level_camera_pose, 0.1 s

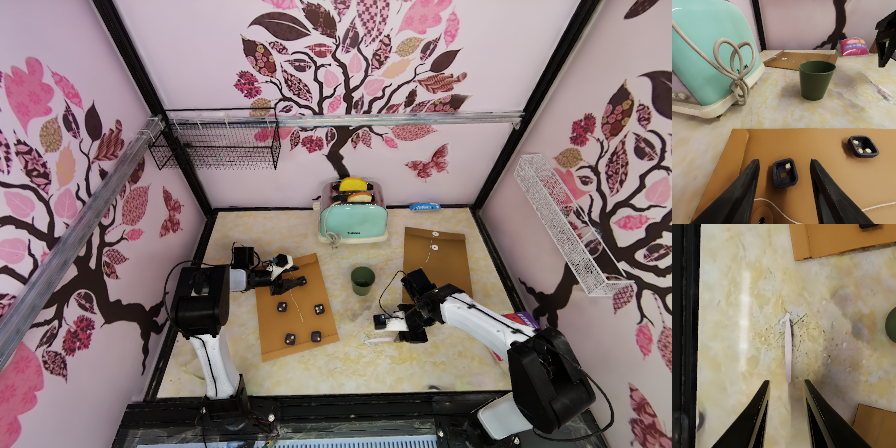R 176 841 297, -38 93 -3, -9 -1 100, 37. L -137 843 492, 89 35 28, 28 6 -96, 52. Camera 907, 0 76 65, 100 0 0
R544710324462593497491499600037 L466711373589535528528506404052

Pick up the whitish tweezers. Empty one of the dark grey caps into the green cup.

R544710324463593496490501600036
